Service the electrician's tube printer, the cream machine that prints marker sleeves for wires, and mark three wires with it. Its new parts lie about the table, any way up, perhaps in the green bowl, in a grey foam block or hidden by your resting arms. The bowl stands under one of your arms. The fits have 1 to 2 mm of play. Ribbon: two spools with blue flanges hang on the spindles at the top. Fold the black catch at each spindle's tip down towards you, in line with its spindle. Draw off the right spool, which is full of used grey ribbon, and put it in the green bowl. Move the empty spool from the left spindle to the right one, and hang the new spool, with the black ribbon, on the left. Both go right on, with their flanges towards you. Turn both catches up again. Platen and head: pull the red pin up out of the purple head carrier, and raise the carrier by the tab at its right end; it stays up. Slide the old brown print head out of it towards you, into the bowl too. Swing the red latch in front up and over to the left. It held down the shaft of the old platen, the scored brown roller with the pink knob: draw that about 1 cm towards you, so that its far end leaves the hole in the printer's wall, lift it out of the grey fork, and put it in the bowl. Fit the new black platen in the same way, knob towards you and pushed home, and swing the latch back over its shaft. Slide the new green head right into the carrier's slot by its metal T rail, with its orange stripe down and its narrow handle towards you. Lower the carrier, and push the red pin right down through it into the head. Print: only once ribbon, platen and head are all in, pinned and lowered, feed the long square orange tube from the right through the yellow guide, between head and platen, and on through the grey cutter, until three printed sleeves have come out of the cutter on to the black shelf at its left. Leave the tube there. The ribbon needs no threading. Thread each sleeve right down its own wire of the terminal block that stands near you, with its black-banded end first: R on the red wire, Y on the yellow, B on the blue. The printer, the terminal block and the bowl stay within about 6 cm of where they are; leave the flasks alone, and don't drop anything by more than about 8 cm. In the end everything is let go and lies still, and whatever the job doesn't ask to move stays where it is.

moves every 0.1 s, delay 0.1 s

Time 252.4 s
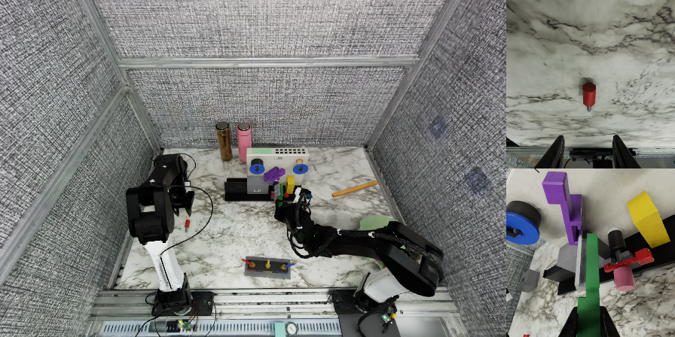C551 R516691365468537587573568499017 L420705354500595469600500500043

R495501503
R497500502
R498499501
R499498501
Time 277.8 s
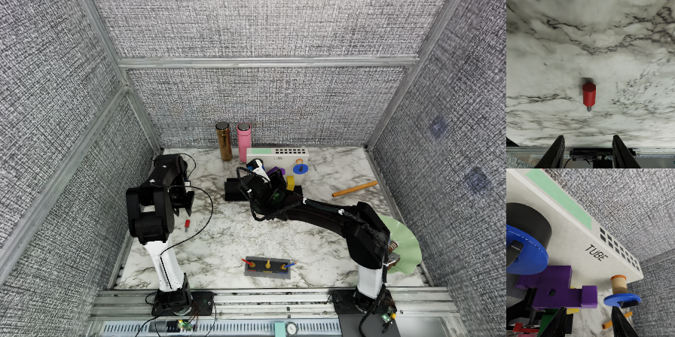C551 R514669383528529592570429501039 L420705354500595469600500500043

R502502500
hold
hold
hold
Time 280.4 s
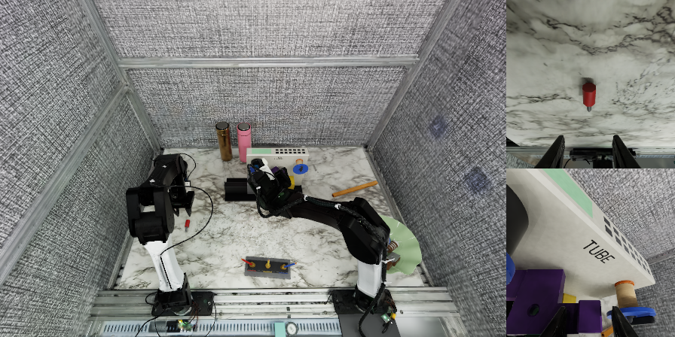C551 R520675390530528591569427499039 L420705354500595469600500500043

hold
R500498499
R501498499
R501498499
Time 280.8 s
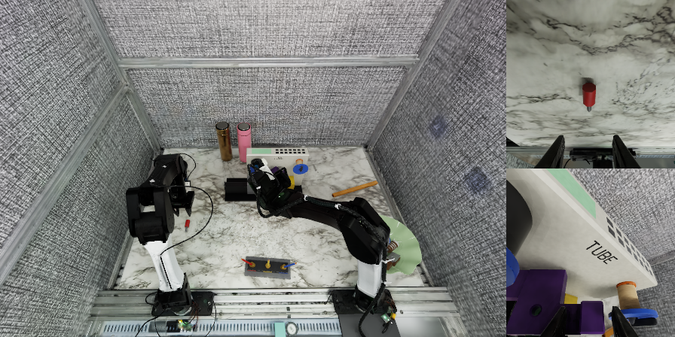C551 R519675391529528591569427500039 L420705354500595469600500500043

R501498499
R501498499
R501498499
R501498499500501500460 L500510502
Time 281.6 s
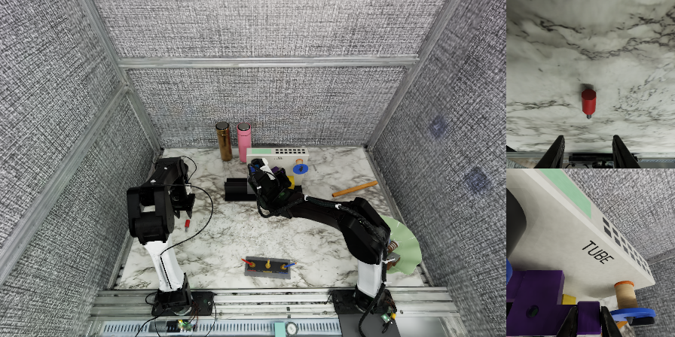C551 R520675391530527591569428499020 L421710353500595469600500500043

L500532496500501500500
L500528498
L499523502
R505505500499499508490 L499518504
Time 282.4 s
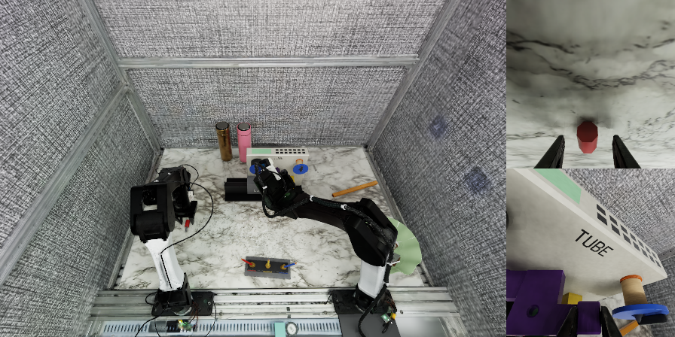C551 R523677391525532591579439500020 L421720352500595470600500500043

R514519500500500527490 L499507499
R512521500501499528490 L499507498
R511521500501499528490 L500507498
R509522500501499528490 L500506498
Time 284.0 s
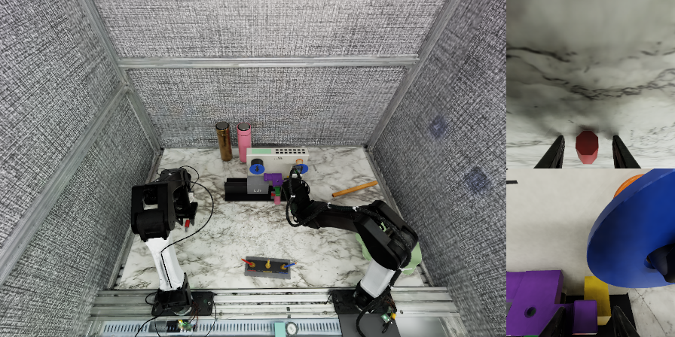C551 R531693391499540592600505499041 L421722352500595469600500500043

R499501501
hold
hold
hold
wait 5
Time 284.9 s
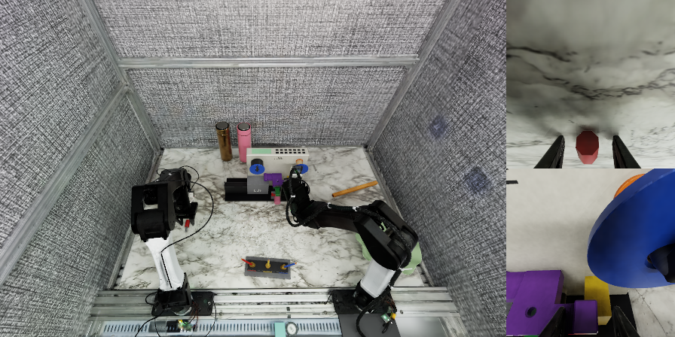C551 R531693391499540592600505499041 L421722352500595469600500500043

R500497491499500498500
R502494484499501497500
R505492480498502496500
R505490478499502497500
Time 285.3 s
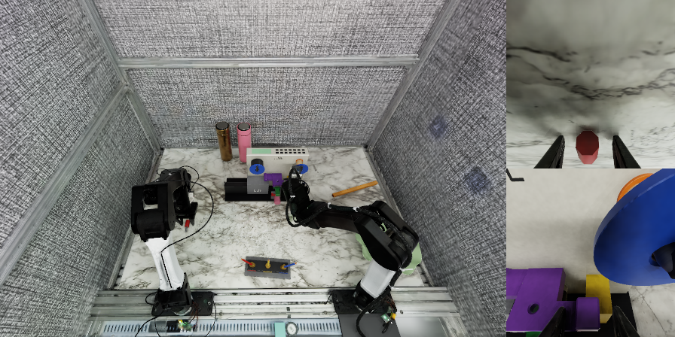C551 R530693389498542591600504501041 L421722352500595469600500500043

R507487482501503498500
R508484487503504500500
R507480491505504501500
R507479492505504502500
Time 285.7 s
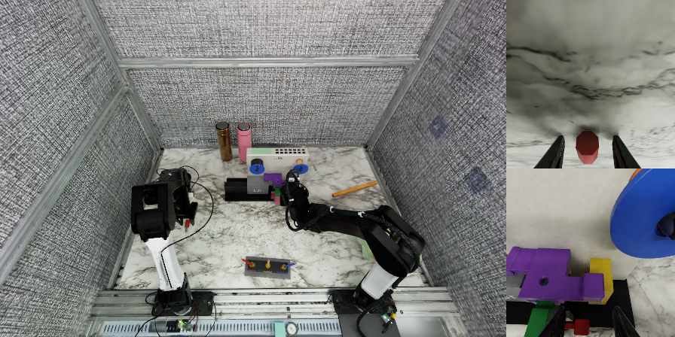C551 R529693384498545589600499503041 L421722352500595469600500500043

R506479492505504503500
R506480492505504503500
R506481493505504503500
R507484495505505503500
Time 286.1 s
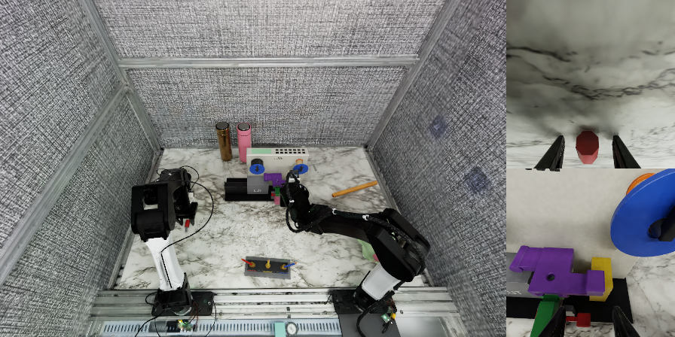C551 R529691382497545589600499504041 L421722352500595469600500500043

R508485497505505503500
R508486498505505503500
R508485499505505503500
R507485499506505503500
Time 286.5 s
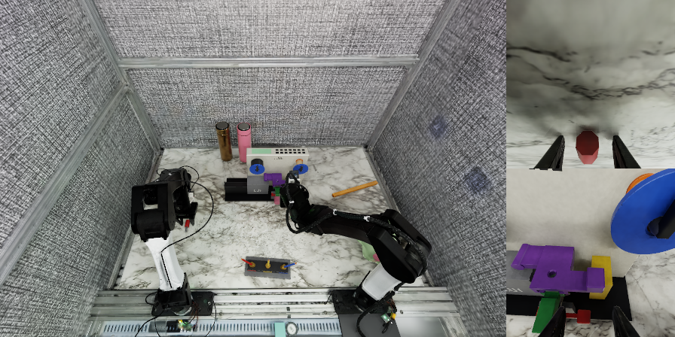C551 R529690381497545589600498504041 L421722352500595469600500500043

R507485499506505504500
R506486500505504504500
R503488501504503504500
R501493502503502502500
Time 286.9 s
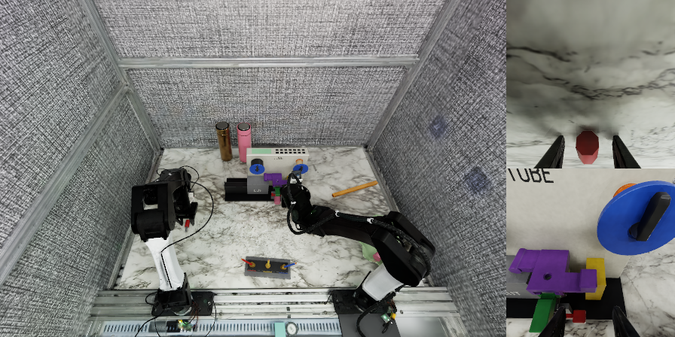C551 R531688380499542591600500501041 L421722352500595469600500500043

R500497501
hold
hold
R499502500
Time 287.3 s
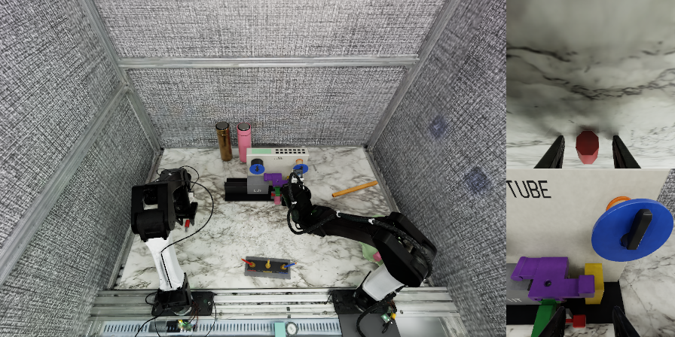C551 R531686381500540592600501499041 L421722352500595469600500500043

R499502500
R499502500
R499502500
R499502500
R499502500
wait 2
L500500500500500500460
L500500500500500500460
L500500500500500500479
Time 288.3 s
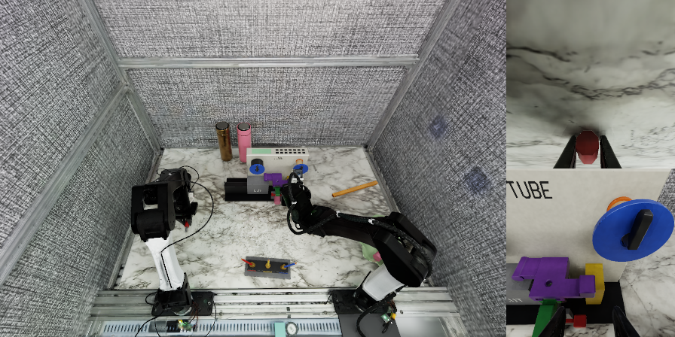C551 R531686381500540592600501499041 L421722352500595469600500500018

L500500500500500500485
L500500500500500500485
L500500500500500500485
L500489497499500500490
L500478494497500500490
L500469498499500500490
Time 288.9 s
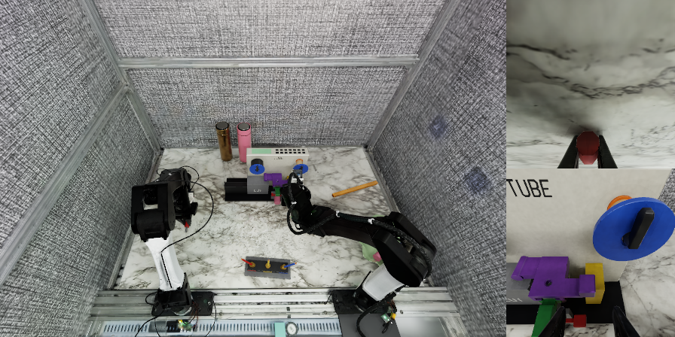C551 R531686381500540592600501499041 L421721351500595468600500500016

L499463505503500500490
L499470508504500501490
L500480504
L500490502
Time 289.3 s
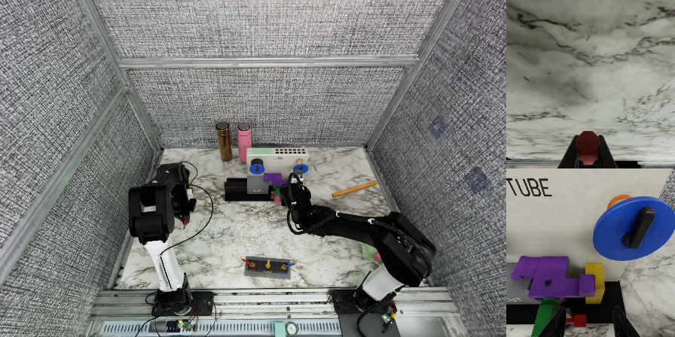C551 R531686381500540591600501499041 L421714351500595468600500500016

L499493501
L499493503
L499494504
L499494504
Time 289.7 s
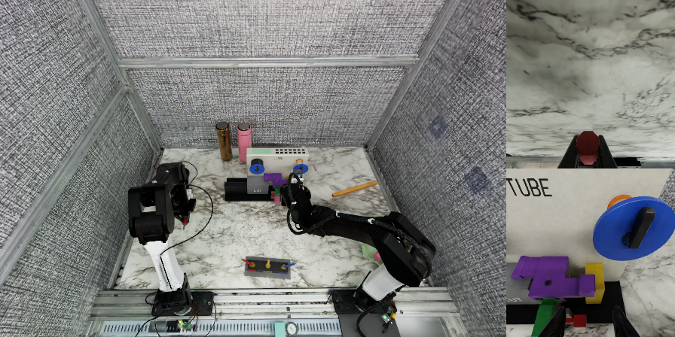C551 R531686381500540591600501499041 L421713351500594467600500500016

L499495504
L499497502
L500498501
hold
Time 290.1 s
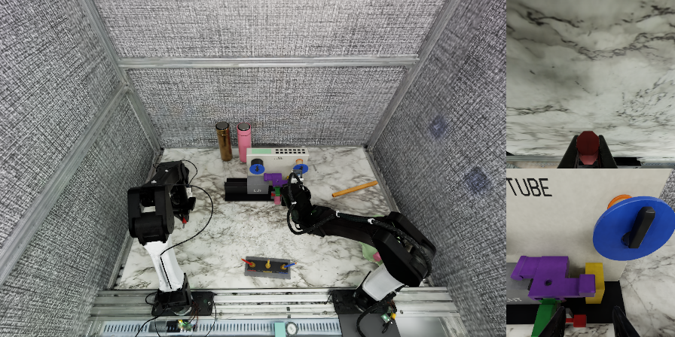C551 R531687381500540591600501499041 L420712352500595468600500500016

hold
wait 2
R508501501498505502500 L514496501506500500490
R517502502495510504500 L528491501513500499490
R521502503495512505500 L534490501515500499490
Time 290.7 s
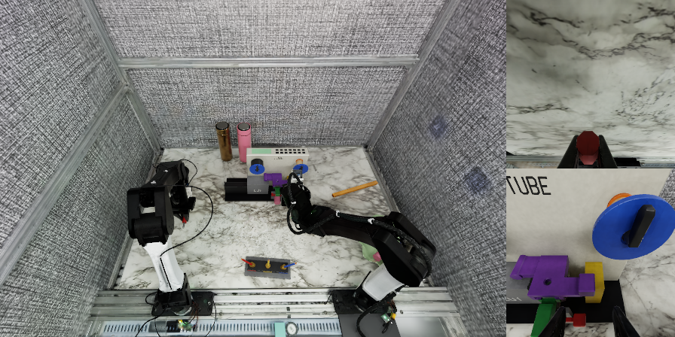C551 R531687381501542591600501498041 L421711351499596471600501500016

R526502502494515505500 L540490505517499499490
R531503501493517505500 L542493510517498498490
R532502500493518504500 L543496510516497497490
R533501499494518504500 L544494512517497497490
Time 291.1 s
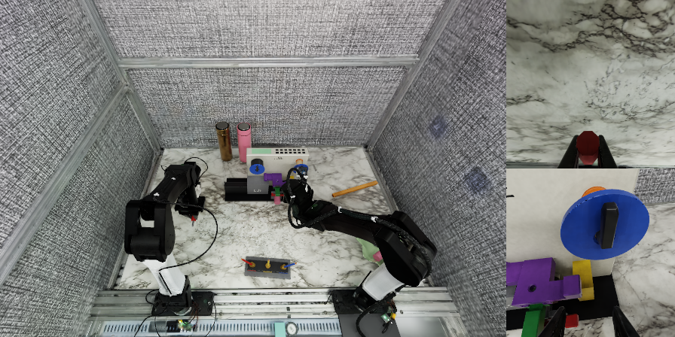C551 R536687382508548587599507487041 L433705352496599487600503497016

R534501497494518503500 L544492515518496496490
R534501496493518503500 L545491516518496497490
R527500497495515502500 L532496514513496497490
R527499496496515502500 L531496514513496497490
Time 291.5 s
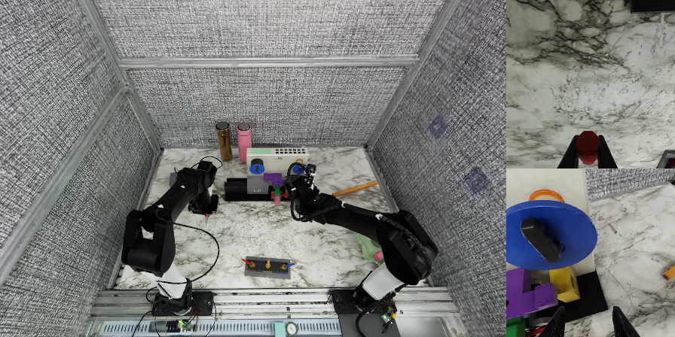C551 R542687382518554582596510473041 L447700354498600504600502496016

R529501495495515502500 L532495515513496498490
R532500496494517502500 L538491518516497499490
R527500497495514501500 L531493516514498499490
R526501496495514501500 L530491519515497499490
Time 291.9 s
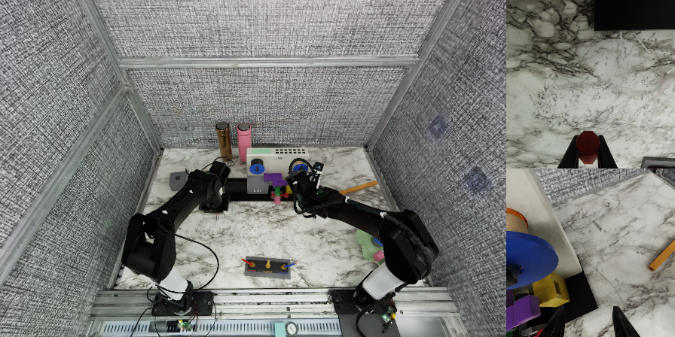C551 R548686382525559577591513460041 L457698356499599514600501496016

R528503494494515501500 L532488523517496498490
R531503495493516501500 L538484526519496498490
R526502495494513501500 L533485524517498498490
R525503494494513501500 L533483527518497497490
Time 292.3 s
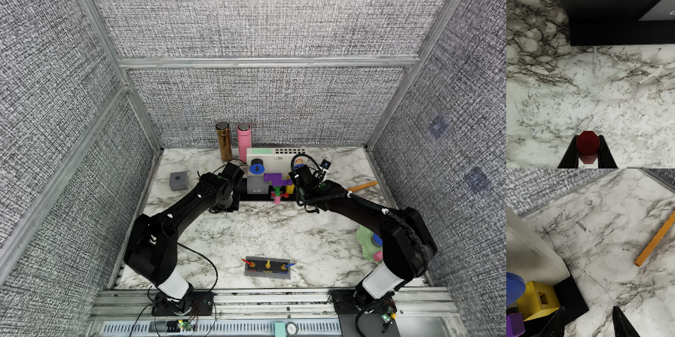C551 R554686382532563570585514449041 L467695358499597526600502497016

R525504494493513502500 L534484528518496498490
R528504495492515503500 L540483530520497498490
R523504495493512502500 L534488526516498498490
R523506494493512502500 L533491528516497498490
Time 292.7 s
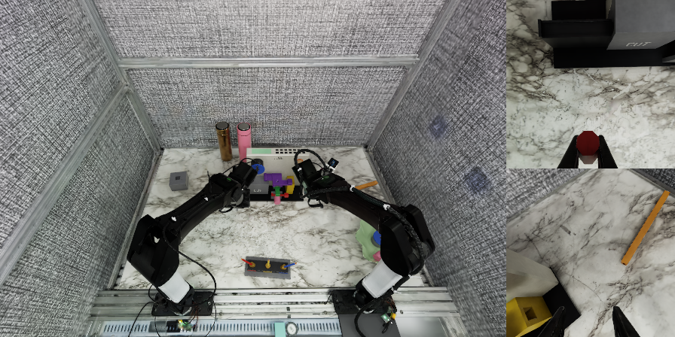C551 R560685382538568563577514438041 L477689363500592540600501497016

R524508494492513502500 L534491529517496499490
R527508495492515503500 L542488532520497499490
R522506495493512502500 L535491527516498498490
R522507495493512502500 L533490529517497498490
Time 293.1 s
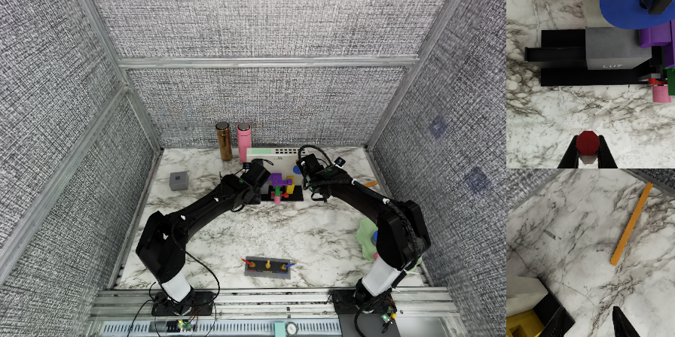C551 R566686383543572555569513429041 L486686368500586551600502497016

R524509496492513503500 L535488531519496498490
R527510497491515503500 L539487532521497498490
R531514499490517504500 L545487533523498497490
R531517499489518504500 L544487535525498497490
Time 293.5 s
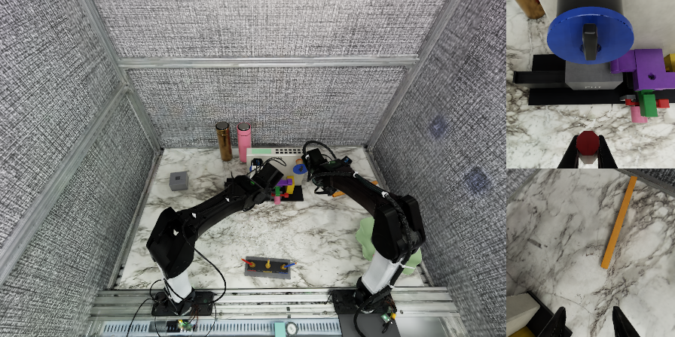C551 R572688384546577545559512420041 L495683373499578563600503498016

R527516498490515503500 L537488533523497497490
R528521500490516504500 L536488534525497497490
R530524502489518505500 L537486535527498497490
R525520502491515504500 L531488530523498497490
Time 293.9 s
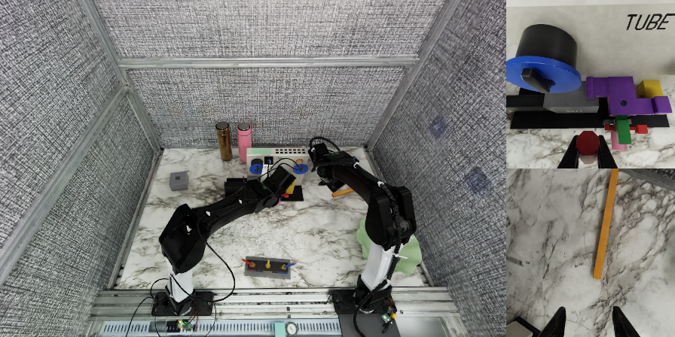C551 R579693388548582532545509411041 L505681380499565576600503499016

R522525499492511502500 L526490526520499497490
R517526494493507501500 L520490522517499497490
R514526495494506501500 L518492519516499497490
R514526497495505500500 L516498516513499498490
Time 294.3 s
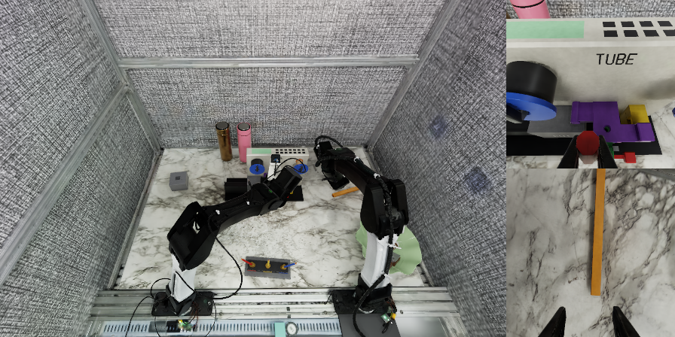C551 R585700390548585522534505406041 L510678386499552585600502500016

R512519496496504500500 L516504515514499499490
R509512495497503499500 L515509515514499500490
R506507493497502499500 L514512514514499500490
R506506491496502499500 L512511511511500500490
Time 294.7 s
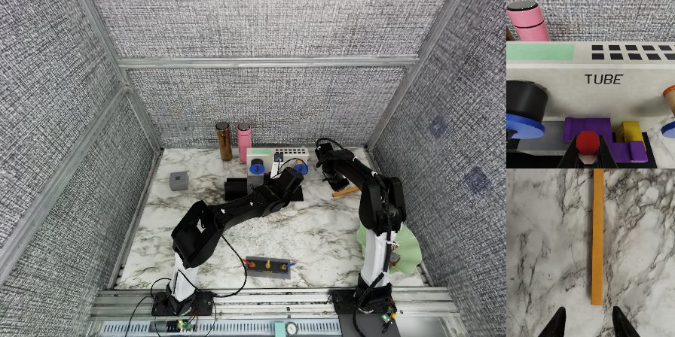C551 R587704392547586520532505405041 L513677390499542591600501500016

R506506491496502499500 L510510508509500499490
R506506491496502499500 L508510506508500498490
R506506492496501499500 L508514506507500499490
R505506492496501499500 L508519505506500500490
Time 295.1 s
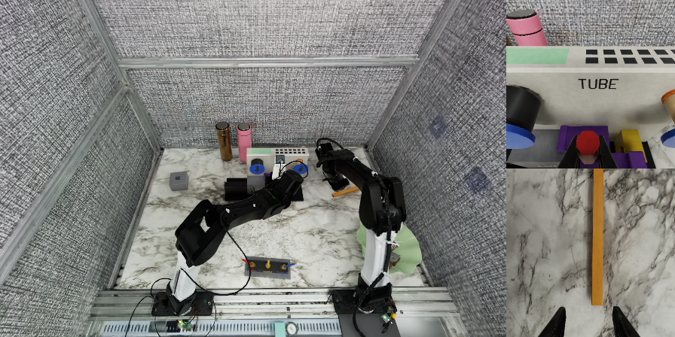C551 R587704391547586520531505405041 L514677392499536593600501500016

R504504494497500499500 L507519504505500500490
R502502496 L506515503504500499490
R501500498 L506511502504500499490
L506509502504500499490
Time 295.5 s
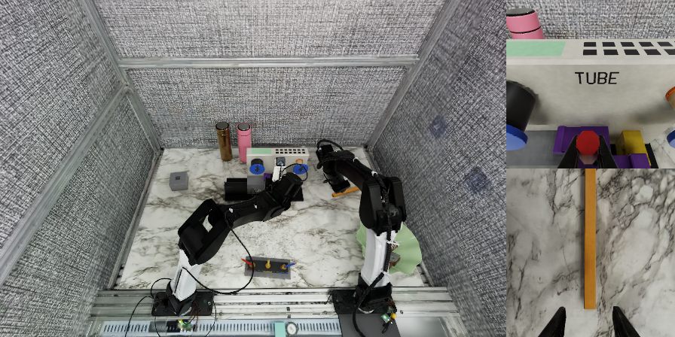C551 R588706390548586517530502405041 L515680393499534594600501500016

L506511502
L505512501
L505511501
L503505501
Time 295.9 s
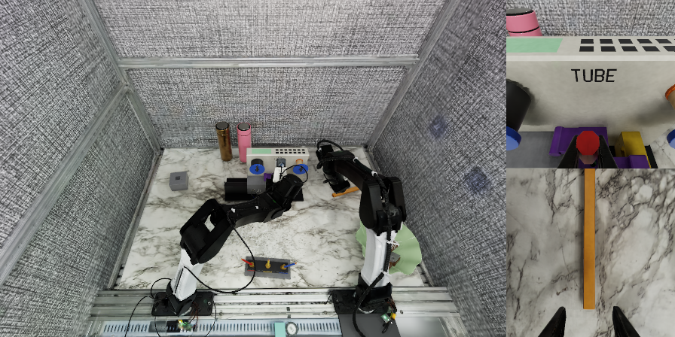C551 R588706390548586517530502405041 L516682393499533595600502500016

L502497502
L501495501
L500497501
hold
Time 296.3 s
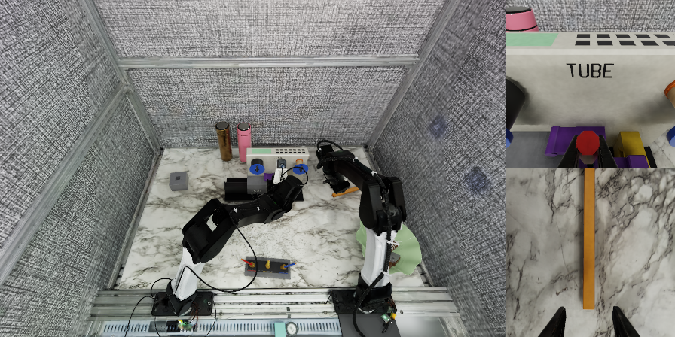C551 R588706389548586517530502405041 L516682393500531595600501500016

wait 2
L500501499
L500503499
L500504499
L500506499
L500507498
L501507498
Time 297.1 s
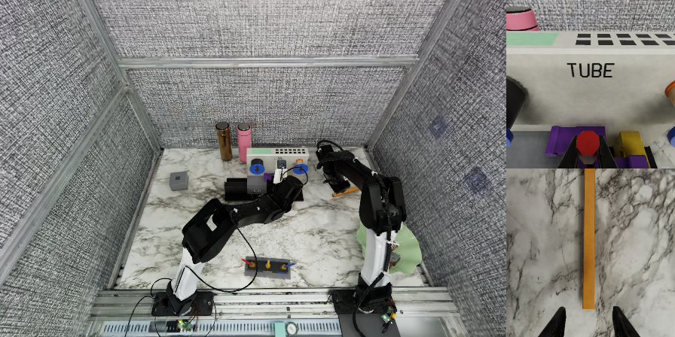C551 R588706389548586517531502405041 L516683393500531595600501500016

L501506499
L501505499
L501504499
L501504499
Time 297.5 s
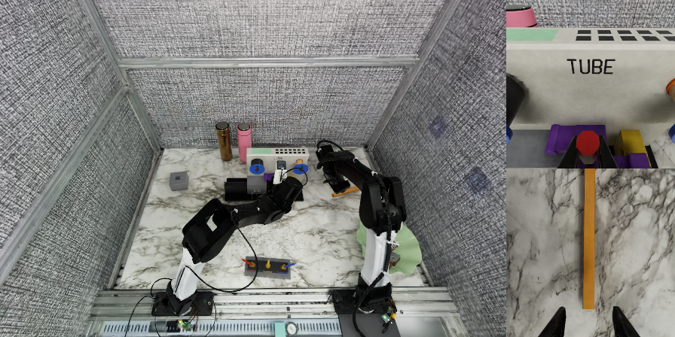C551 R588706389548586517531502405041 L516683393500531595600501500016

L501504500
L501504499
L501504500
L501502500
L500501500
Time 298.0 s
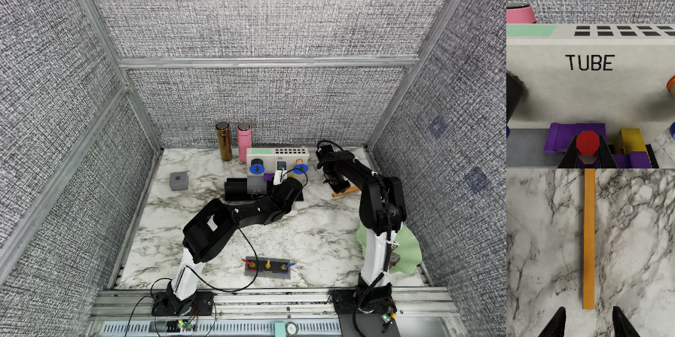C551 R588706389548586517531502405041 L516684393500531595600501500016

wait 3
L500501500
L500502500
L500504500
L500506500
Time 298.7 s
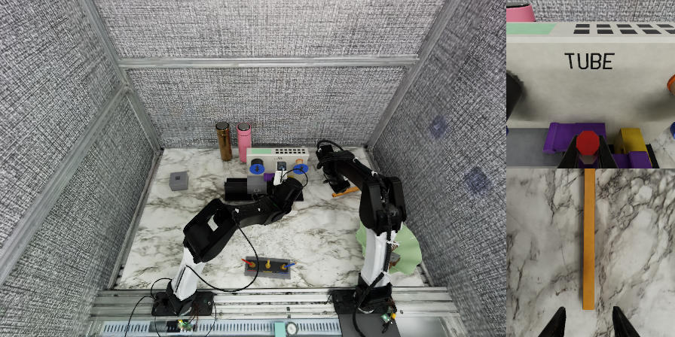C551 R588706389548586517531502405041 L516684393500531595600501500016

L501506500
L502506500500501500490
L503505500500504500490
L503505500500507499490
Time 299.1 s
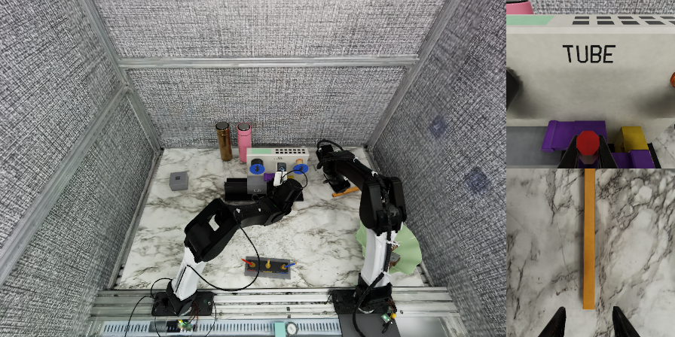C551 R588705390548586517531502405041 L516686393500531595600501500016

L504505501500509500490
L504505501500510501490
L503506500498510502490
L501506499498510502490
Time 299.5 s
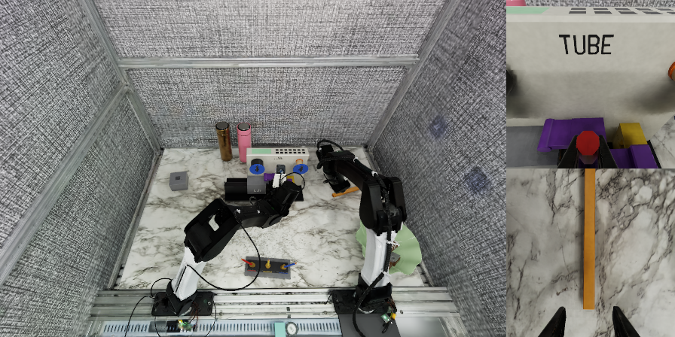C551 R588705390548586517531502405041 L517688393504529596600500495016

L501503499498508501490
L502500499498507501490
L502498499499505501490
L501496499499504501490
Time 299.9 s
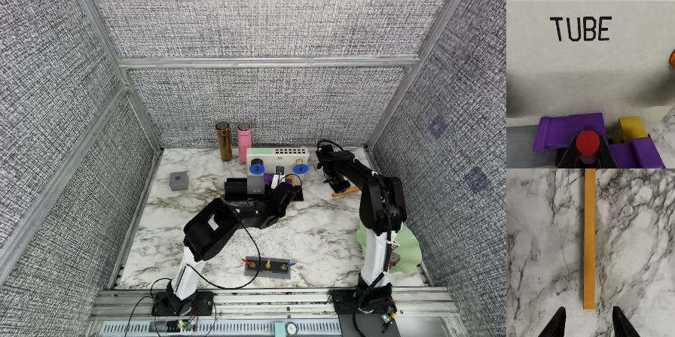C551 R588705390548586517531502405041 L517690393509530595600501491016

L501496499499504501490
L501496499499503501490
L501496499499503501490
L501495499
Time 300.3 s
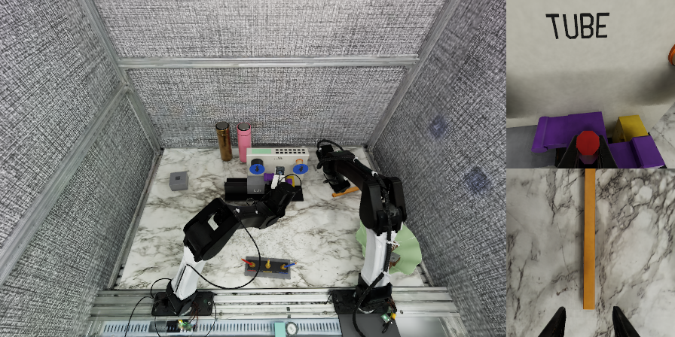C551 R588705390548586517531502405041 L517691393510531595599502489016

L500495499
L500495499
L499495500
L498495500
